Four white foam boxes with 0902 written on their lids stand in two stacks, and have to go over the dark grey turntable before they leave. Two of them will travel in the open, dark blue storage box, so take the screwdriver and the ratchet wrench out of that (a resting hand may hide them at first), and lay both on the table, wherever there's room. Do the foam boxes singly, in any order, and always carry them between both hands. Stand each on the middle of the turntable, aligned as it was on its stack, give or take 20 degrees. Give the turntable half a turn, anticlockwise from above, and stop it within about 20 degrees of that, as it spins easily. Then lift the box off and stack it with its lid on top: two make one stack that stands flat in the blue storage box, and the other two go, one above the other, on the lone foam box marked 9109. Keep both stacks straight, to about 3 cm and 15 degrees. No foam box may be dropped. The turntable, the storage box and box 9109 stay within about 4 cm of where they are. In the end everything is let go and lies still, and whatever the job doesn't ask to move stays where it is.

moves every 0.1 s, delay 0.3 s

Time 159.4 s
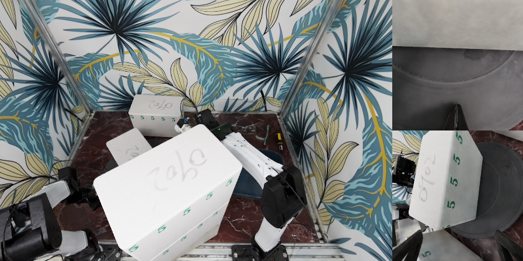C551 R482668355426567503555558561094 L416713332552579532562490422000

L527508475492492501500
L522508480493492501500
L524508485494492499500
L526506491496492498500
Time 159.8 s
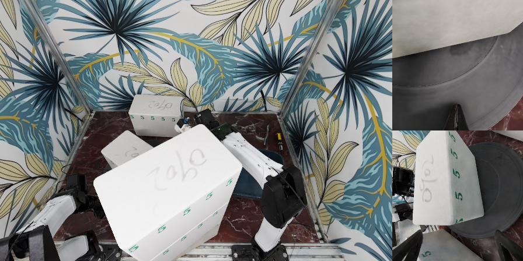C551 R482668355426567503555558561094 L425713324551580531563491423000

L532506495497493497500
L534507499498492496500
L530507503498491495500
L526508505499490496500
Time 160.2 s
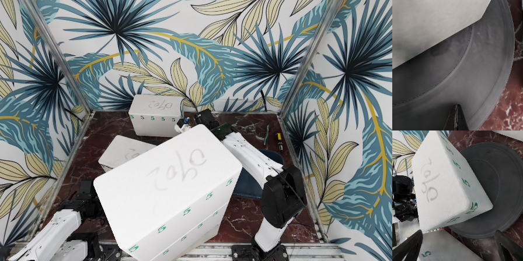C551 R482668355426567503555558561094 L436713318555579529560488421000

L518509503498490498500
L512511501497491500500
L503511499496493501500
L498512496495494502500
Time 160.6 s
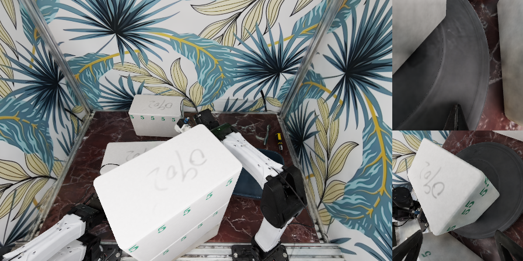C551 R482668355426567503555558561094 L450713317562574527556484419000

R498500502500501501500 L497497494496497500500
R495501503499502501500 L497482493497499499500
R495501503 L496483493497499499500
R495503503497503501500 L495472493497499499500
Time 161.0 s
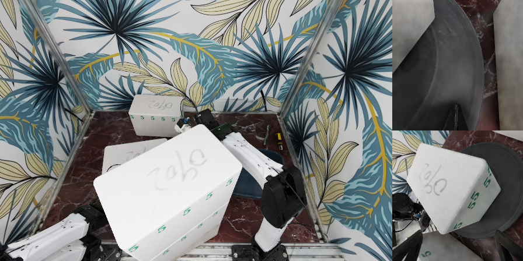C551 R482668355426567503555558561094 L454713318564572528556481420000

R495504503495504501500 L493463494496499498500
R494505503495504501500 L491452496496497497514
R493507502494504501500 L490447496496496496509
R493508502494504501500 L491456492495497496507
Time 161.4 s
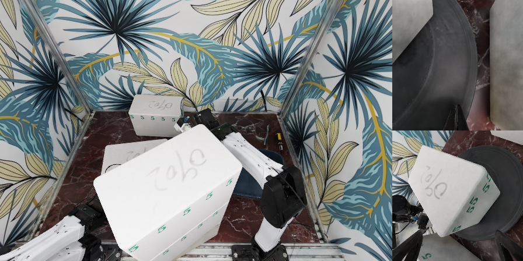C551 R482668356425566505555558560094 L452710315562575525557479421000

R492509501493504500500 L490458492494497497516
R491511500493503500500 L490457493493496497517
R491512500493503500500 L491454496494495497509
R491513501493503500500 L491452498495494497519
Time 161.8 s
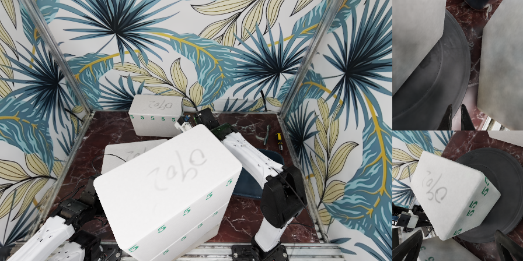C551 R481667357424564506556561557094 L449695315562573527561476425014

R491515501492503500500 L491454498494493497519
R491516501492503499500 L490454499495492497510
R490517500491503499500 L488453501496491497520
R490517500491503499500 L487453502496490496520
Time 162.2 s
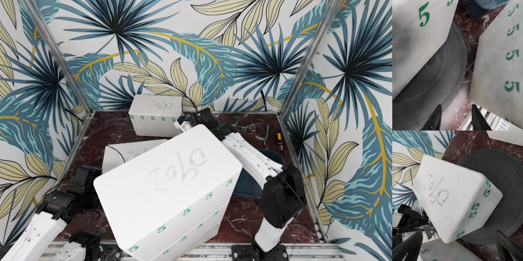C551 R480666358423563507556563554094 L445682316561575527566471431040

R490516501492503500500 L486454503497490496510
R490515502492503500500 L483458507498489496520
R489515502492503500500 L481462511498488497519
R489516500491503500500 L480466513499488497510
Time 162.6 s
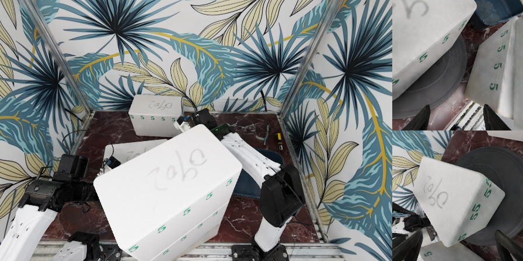C551 R478667358423563506558565549094 L441668319559575530573467441063

R489516500492503500500 L478472517500488497512
R490515500492503500500 L475478521500487497512
R490516501492503500500 L474481522501487497506
R491517500492502499500 L474487525501488496500
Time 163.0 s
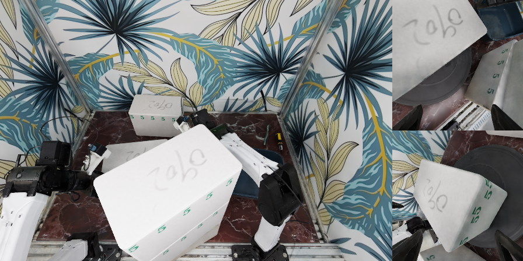C551 R477668358422563506558568545094 L433658324554576536581463454085

R491518500492502499500 L474492526502488496500
R490517500492502499500 L473494528502487496500
R491515500493502500500 L479492524505490497500
R490514499493502500500 L482499527503491495500
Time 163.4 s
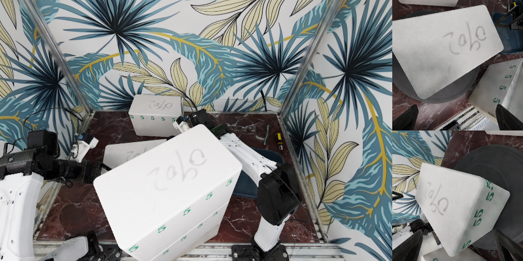C551 R476668359422562507559570541094 L423656333550577539586459471093

R489514499493501500500 L485507528500491492500
R489515498492501500500 L487512528498491491500
R488515499492501500500 L496518525496492489500
R489514499492501501500 L504518521496494489500
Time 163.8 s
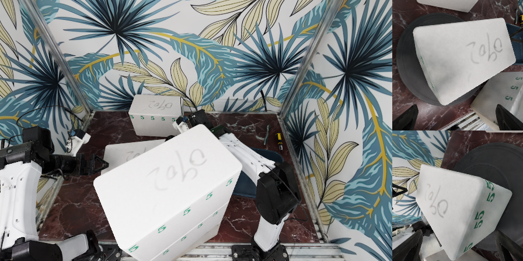C551 R475668359421561506559571538094 L416659339549577541587455481093

R489513499493501501500 L508515519497495489500
R490512498493500501500 L507507515500496492500
R490513498494500500500 L509504512502498494500
R491514497494500500500 L510503508503499496500
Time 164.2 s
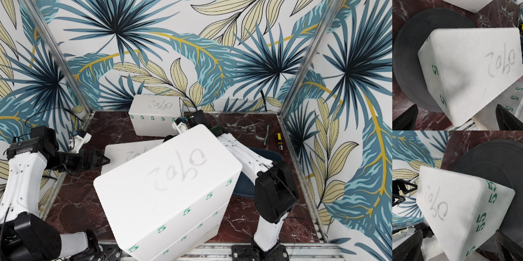C551 R473669359421561506559573534094 L414668345553576537584446493093

R491513498494500500500 L510504507502500497500
R492513498494499500500 L509503506502500498500
R493514498494499500500 L507501507503500498500
R494512497495499500500 L504496506504500499500
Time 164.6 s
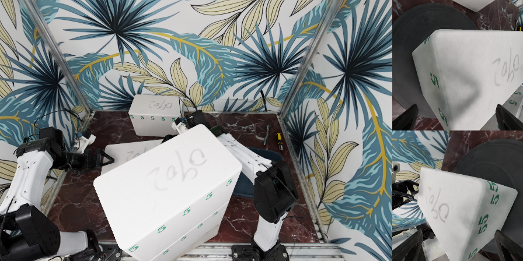C551 R472669359421561506559574532094 L416672348556575535581442496093

R495510497496499499500 L502492506505500500500
R497507496498499499500 L502488505506500500500
R498505496 L501486505507501501500
R499505496 L501486505507501501500
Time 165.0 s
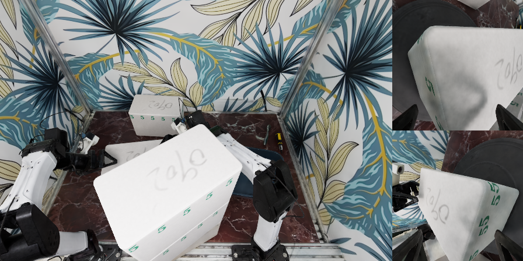C551 R472670360420560505559575531094 L418674348557575534581441495093

R499505497 L501486505507500501500
R499505497 L501486505507500501500
R499506496 L501486505507501501500
R499505497 L501486505507501501500
R499505497 L501486505507500501500
R499505497 L501487504507500501500
R499505497 L501489503505500500500
R499505497 L501494503
R499505498 L501498502
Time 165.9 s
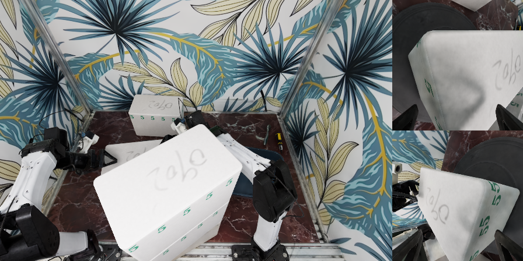C551 R472670359420560505559575531094 L418673349556574536581442493093

R500505499
R500504499
R500504499 L500502500
R500503499 L500502500
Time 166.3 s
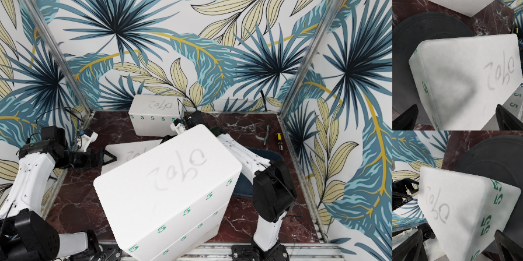C551 R471670359421561504559575531094 L418670349556573540581443490093

R500502500 L500502500
L500502500
L500502500
L500502500
